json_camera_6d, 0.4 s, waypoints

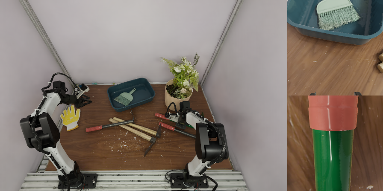R 252 190 958, 2 34 94, 36 -88 31, 22. L -367 31 914, 63 8 77, 58 61 -54, 35. Camera 883, -1 -65 -76
{"right": {"position": [0.252, 0.190, 0.958], "rotation": [-0.931, -0.334, 0.145, 0.363, -0.879, 0.308], "gripper": 0.022}, "left": {"position": [-0.367, 0.031, 0.914], "rotation": [0.511, -0.790, -0.338, 0.581, 0.608, -0.541], "gripper": 0.035}}

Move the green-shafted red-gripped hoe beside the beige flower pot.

{"right": {"position": [0.252, 0.189, 0.958], "rotation": [-0.931, -0.334, 0.148, 0.365, -0.880, 0.303], "gripper": 0.040}, "left": {"position": [-0.367, 0.031, 0.914], "rotation": [0.512, -0.790, -0.336, 0.581, 0.607, -0.542], "gripper": 0.036}}
